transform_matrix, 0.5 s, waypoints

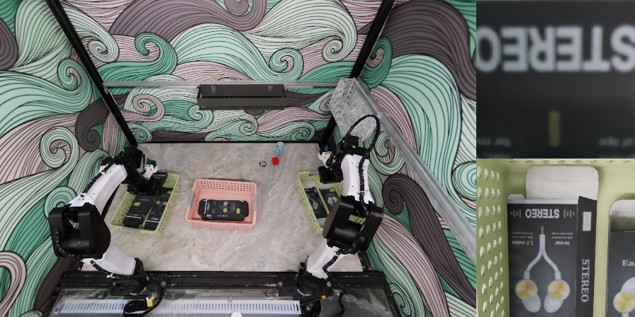R 353 -421 176, 28 4 -96, 14 -99 0, 15. L 317 307 133, 15 -11 -98, -13 -99 9, 71. Camera -133 -66 883, 65 1 -76, 0 -100 -1
right matrix: 0.950 0.136 0.283 0.353 0.129 -0.991 0.043 -0.421 0.286 -0.004 -0.958 0.176; gripper: 0.015
left matrix: 0.981 -0.129 0.148 0.317 -0.113 -0.987 -0.110 0.307 0.161 0.091 -0.983 0.133; gripper: 0.071

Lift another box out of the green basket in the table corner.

right matrix: 0.922 0.125 0.367 0.384 0.107 -0.992 0.069 -0.422 0.372 -0.024 -0.928 0.147; gripper: 0.057
left matrix: 0.980 -0.125 0.157 0.319 -0.108 -0.988 -0.113 0.307 0.169 0.094 -0.981 0.114; gripper: 0.066
